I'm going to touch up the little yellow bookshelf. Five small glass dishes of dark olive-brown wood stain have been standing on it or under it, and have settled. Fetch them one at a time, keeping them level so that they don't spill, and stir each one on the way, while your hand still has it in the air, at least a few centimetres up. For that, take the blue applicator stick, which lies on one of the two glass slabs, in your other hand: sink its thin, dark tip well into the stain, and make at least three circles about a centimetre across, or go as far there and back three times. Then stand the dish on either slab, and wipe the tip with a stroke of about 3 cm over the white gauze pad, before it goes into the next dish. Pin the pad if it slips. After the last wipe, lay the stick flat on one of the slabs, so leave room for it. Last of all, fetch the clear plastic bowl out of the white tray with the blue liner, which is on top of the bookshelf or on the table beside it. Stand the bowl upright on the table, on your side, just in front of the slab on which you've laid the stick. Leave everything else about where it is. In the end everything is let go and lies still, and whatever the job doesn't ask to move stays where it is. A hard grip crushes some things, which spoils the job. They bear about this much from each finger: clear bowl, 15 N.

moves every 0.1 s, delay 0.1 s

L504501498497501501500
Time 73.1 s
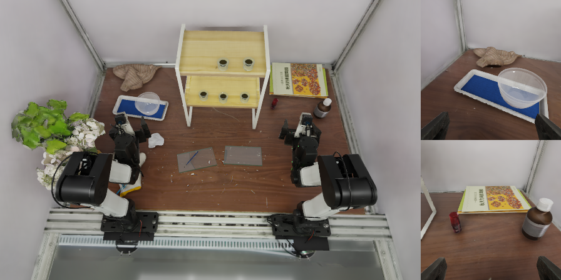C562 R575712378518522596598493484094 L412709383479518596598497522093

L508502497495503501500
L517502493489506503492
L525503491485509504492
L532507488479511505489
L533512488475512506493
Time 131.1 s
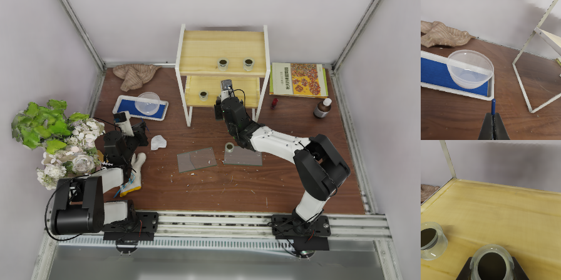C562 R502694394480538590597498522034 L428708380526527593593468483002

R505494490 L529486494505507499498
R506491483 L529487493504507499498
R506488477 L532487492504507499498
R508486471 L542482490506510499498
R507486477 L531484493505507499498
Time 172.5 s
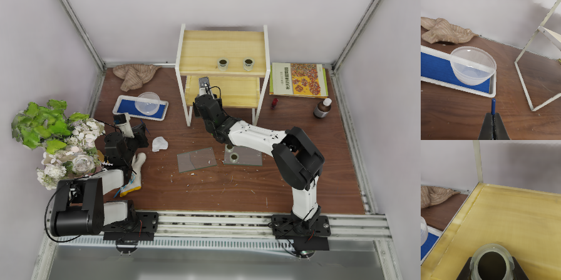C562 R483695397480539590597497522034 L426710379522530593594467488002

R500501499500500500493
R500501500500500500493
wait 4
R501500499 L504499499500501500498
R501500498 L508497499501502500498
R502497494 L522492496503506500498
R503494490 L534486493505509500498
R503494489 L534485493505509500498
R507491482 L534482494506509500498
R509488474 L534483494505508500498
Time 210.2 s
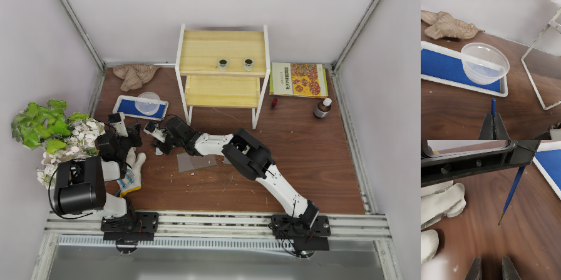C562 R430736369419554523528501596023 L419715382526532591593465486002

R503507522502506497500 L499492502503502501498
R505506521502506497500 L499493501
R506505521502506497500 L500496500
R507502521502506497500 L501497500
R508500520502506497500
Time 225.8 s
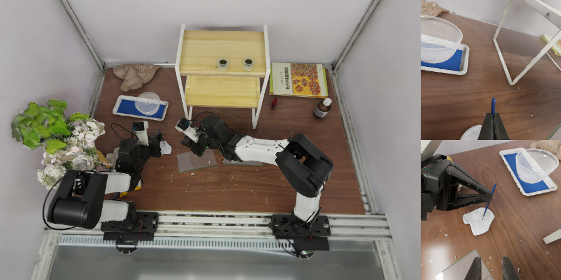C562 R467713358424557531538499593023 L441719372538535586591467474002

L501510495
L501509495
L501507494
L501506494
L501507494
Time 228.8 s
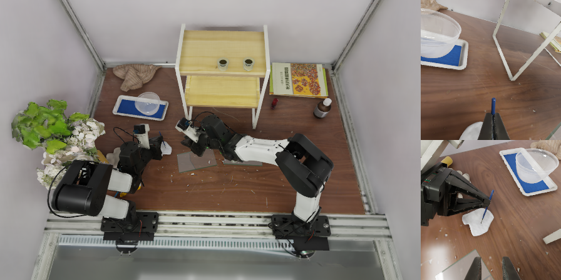C562 R467713358424557531538499593023 L442721371538534586591468473002

L481501504499493500498
L484502504499494500498
L487501503500495500498
L487501503500495500498
L486501503500495500498
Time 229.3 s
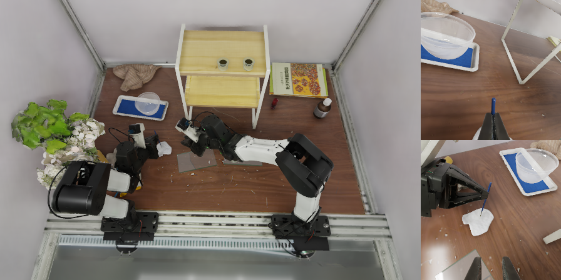C562 R467713358424557531538499593023 L437721372533535588592467478002

L488501503500496500498
L490501503500496500498
L491500503500496500498
L493500503
L494500502
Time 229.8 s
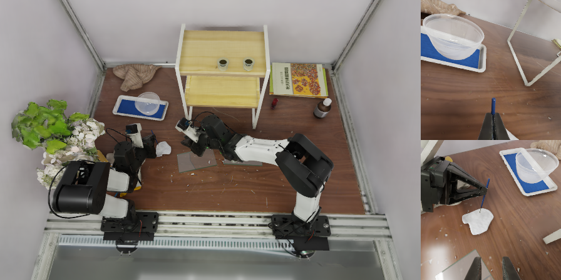C562 R467713358424557531538499593023 L434721373530535589593467481002

L495500502
L495499502
L495499502
L496499502
L497499502
L498499502
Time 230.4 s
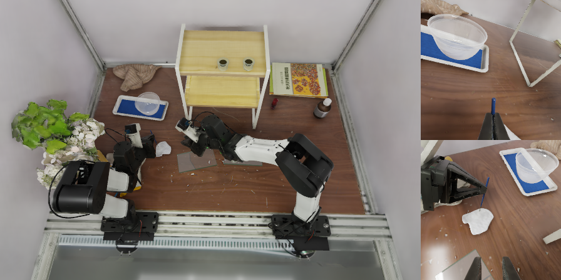C562 R467713358424557531538499593023 L433722373529535589593467483002

L499498502
L500498501
L500498501
L500498501
L501498501
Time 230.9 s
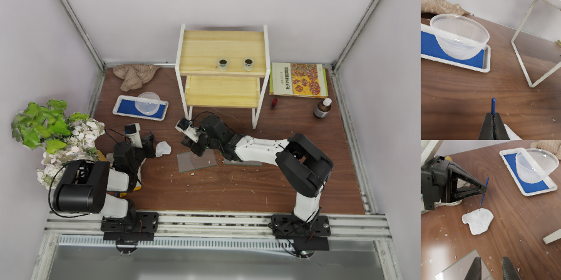C562 R467713358424557531538499593023 L432722373528535589593467484002

L501498501
L501498501
L501498501
L501498501
L501498501
L501498501
L501498501
L501498501
L501498501
L501498501
L501498501
hold
L500495502
L500491503502500499498
L498482505504500499498
L497474506506499499498
L489466506506496502498
L482464505505493505498
L481473503501492505498
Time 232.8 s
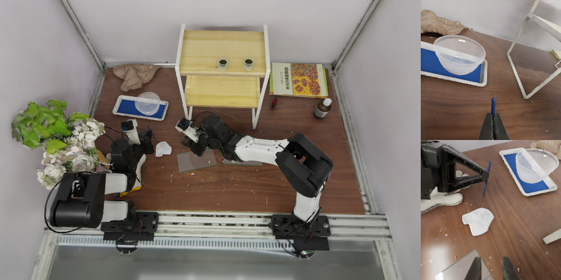C562 R467713358424557531538499593023 L431712375527527592593468482002

R496500499500502499505 L476480501498490507498
R494501499500504499505 L472485500495488509498
R491501500499505499500 L467480499496486511498
R491500499499504499500 L475484499497490510498
R487500499499507499516 L473484499496489510498
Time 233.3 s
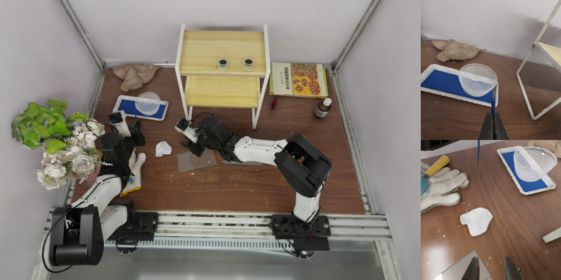C562 R465714358426558533540499592027 L422696377511522597597477494002

R484500498498510498516 L471485499495488510498
R482501498498511497508 L469478499497487511498
R478503498497514496515 L472475499499488510498
R478504499497517496515 L476480498499490509498
R476506499496519495523 L483490498498493507498
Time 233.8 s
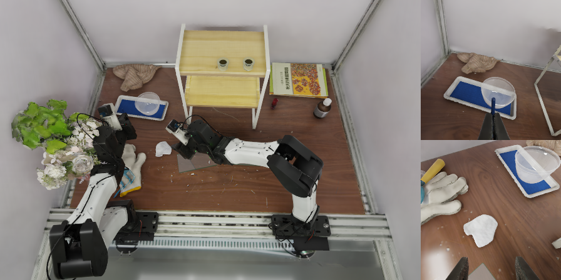C562 R458714356430560539548499588053 L414689377498523597599486506002

R477507498496520495515 L489496498498496505498
R479508500496521494523 L494498498498498504498
R481509501496521494516 L495496498499498503498
R484512503496519494516 L496495499
R487517505497516495508 L496493499
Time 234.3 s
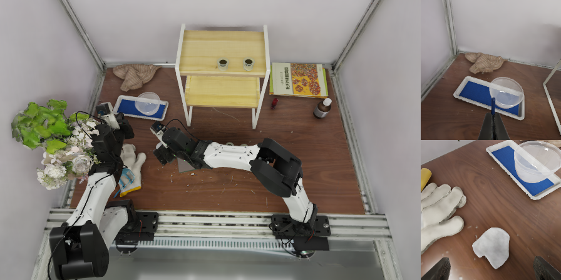C562 R445715355441564549564500577088 L411689377493526596599489510002

R492523508498512495500 L497493499
R495527510499509496500 L498496499
R497528508499506497500
R496525507500504499500
R496520506501503501500
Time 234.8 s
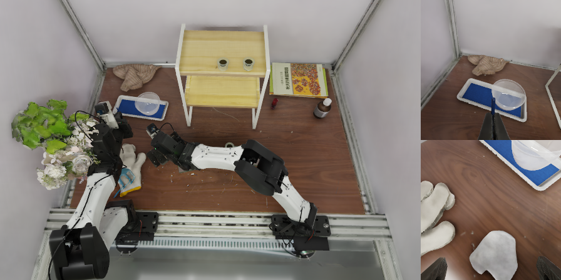C562 R441726357451569553571498570093 L410687377491525596599491511002

R495514506502503502500
R496509505502502503500
R497508504502502503500
R499508504502502502500
R500512502
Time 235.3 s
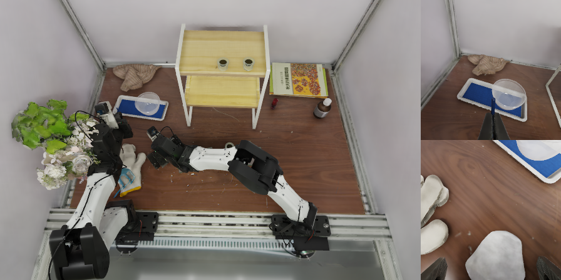C562 R439731358450568553572498570093 L410687377491525596599491511002

R502514501
R503516501
R504516501
R504513501
R504511501
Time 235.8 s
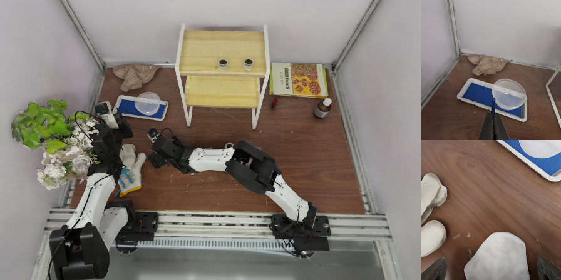C562 R439733358450568553572499570093 L410687377491525596599491511002

R503509501
R503508501
R504508501
R504508501
R504508501
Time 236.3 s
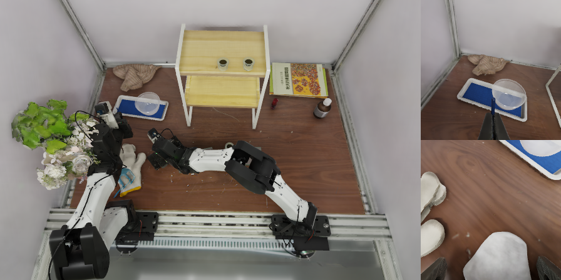C562 R439734358449568553572499570093 L410687377491525596599491511002

R503507501
R503504501
hold
hold
hold
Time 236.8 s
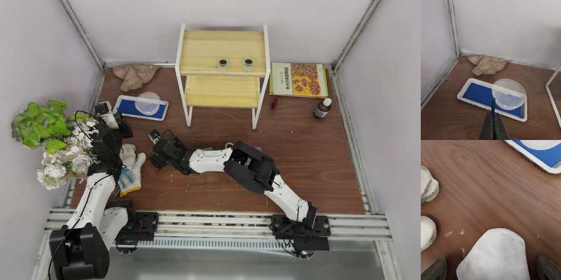C562 R440736359451568555573497568093 L410687377491525596599491511002

hold
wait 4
R499499500500500500472
R499499500500500500472
R499499500500500500485
hold
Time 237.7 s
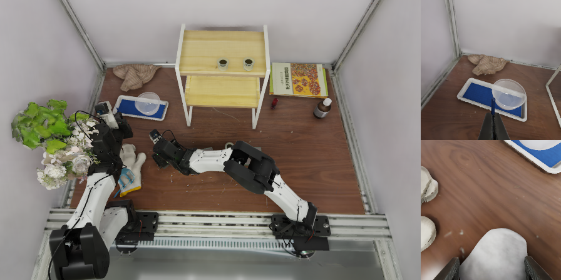C562 R440736359451568555573497568066 L410687377491525596599491511002

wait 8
R498498502
R496497503
R493495508
R491496511
R489500515
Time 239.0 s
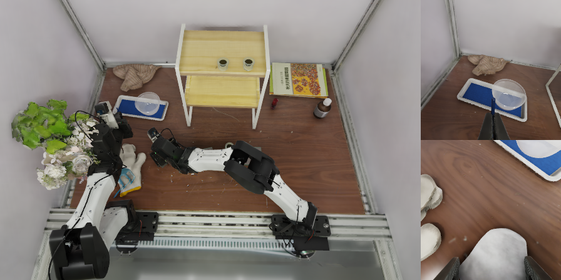C562 R437733360450567555573498568066 L410687377491525596599491511002

R490503515
R495506513
R498508512498499497500
R497508510498499497500
R495508510499498498500
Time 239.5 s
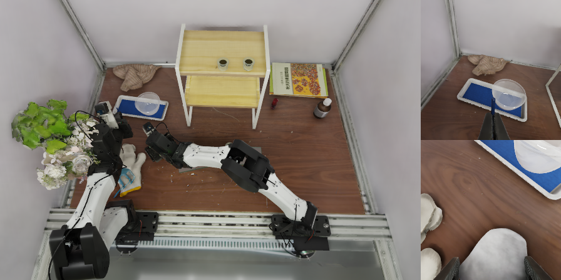C562 R433732365451567556574499567066 L410687377491525596599491511002

R496508508499498498500
R497510506499498498500
R497510506499498498500
R497509506499497498500
R498510505499497498500
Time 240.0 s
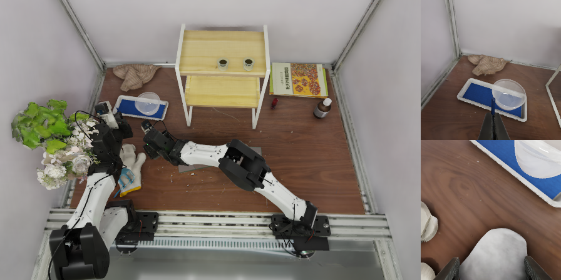C562 R431733367451567556574498567066 L410687377491525596599491511002

R500511504499497499500
R500510502
R500508501
R500507501
R500507501
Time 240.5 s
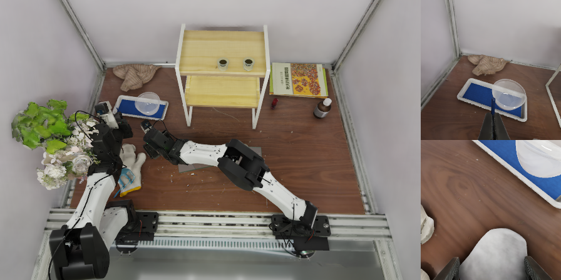C562 R431734368451567556574498567066 L410687377491525596599491511002

R500507501
R500507501
R500506502
R500504502
hold
hold
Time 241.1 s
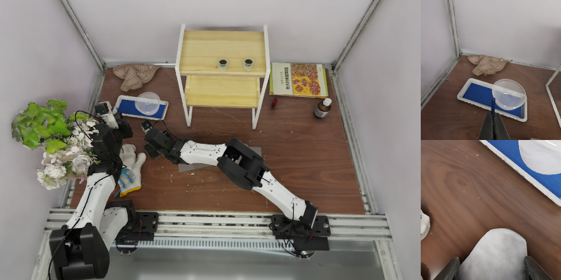C562 R431736369451568554573498569066 L410687377491525596599491511002

hold
hold
hold
hold
R501501499500501499522
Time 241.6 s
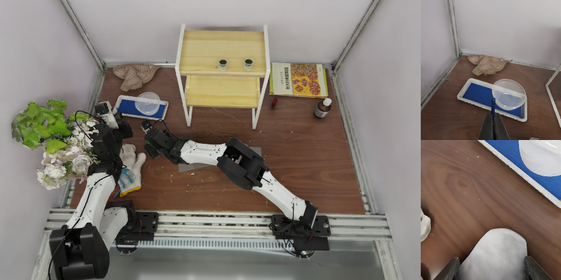C562 R431736369450568554573498569066 L410687377491525596599491511002

R501501499500501499522
R501501499500501499512
hold
hold
hold
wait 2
